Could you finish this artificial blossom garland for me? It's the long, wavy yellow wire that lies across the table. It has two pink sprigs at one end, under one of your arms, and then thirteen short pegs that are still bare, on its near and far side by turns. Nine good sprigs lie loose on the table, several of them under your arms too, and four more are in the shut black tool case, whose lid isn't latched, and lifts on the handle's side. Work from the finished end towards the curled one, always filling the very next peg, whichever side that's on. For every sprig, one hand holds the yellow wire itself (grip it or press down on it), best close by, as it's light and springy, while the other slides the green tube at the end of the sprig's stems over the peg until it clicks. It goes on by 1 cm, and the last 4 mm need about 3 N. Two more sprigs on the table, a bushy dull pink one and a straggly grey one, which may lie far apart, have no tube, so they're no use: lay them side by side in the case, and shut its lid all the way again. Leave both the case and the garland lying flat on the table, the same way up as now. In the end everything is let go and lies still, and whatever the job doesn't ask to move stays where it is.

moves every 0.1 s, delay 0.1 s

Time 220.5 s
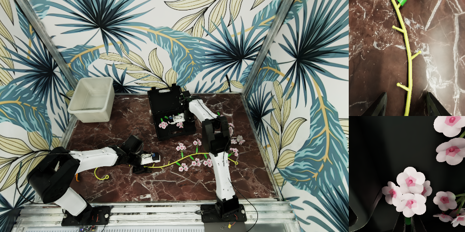C553 R526718396497599511489488599009 L477719330555583506509501400055

hold
hold
R500487500 L500500499500500500484
R500474500 L500500498500500500484
R499460499500501501500 L500500498500500500477
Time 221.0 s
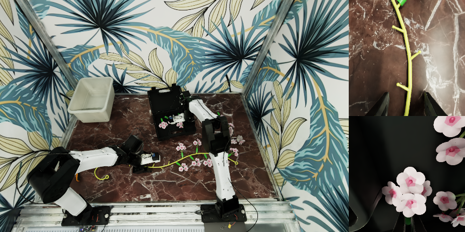C553 R526718395497599511489489599009 L477719330555583506509501400040

R498446499500503501500 L500500499500500500485
R499454498500503501500 L500500500500500500492
R497469488498510502500 L499500500500500500491
R496484477495517502500 L499499500500500500491
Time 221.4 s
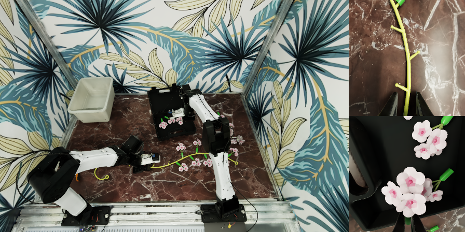C553 R524707396496599512492488599009 L477719330555583506509501400022

R493487473494523504500 L497500500500508500491
R490480475497527505500 L494500499500516500495
R489473479500529506500 L495500498499515500500
R489472481502530507500 L497500499499511500500
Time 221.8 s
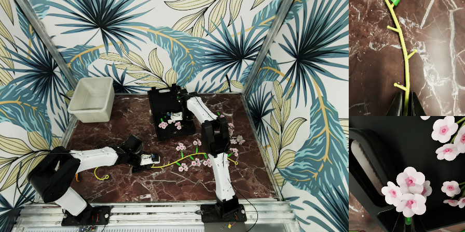C553 R523711387497600503511497599009 L477719330556583503502502400014

R488475482502530507500 L498502498499506500500
R488477484502530508500 L499503499499504500500
R488477486503530508500 L499503500498502500500
R488477486504531508500 L499503500
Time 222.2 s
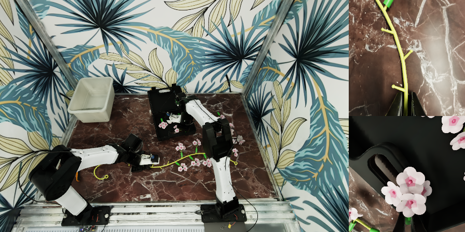C553 R519710377494600499541503591009 L476719329556583500496503400014

R487477486505531509500 L499503500498501501486
R486477487505531509500 L499503500498501501486
R485477488506530509500 L498503500
R485478490506530509500 L498503500
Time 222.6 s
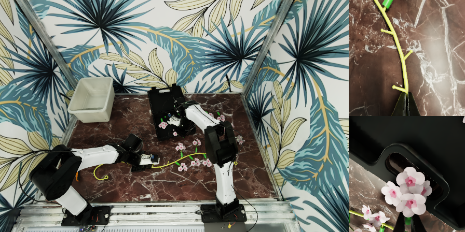C553 R516710369491600499562506578009 L476719329557582500495503400004

R485479489507531510500 L496505498497501503500
R486479490507531510500 L493506497497500504496
R486479491508531510500 L489511494496499506496
R484478493509531510500 L485515492495499508496
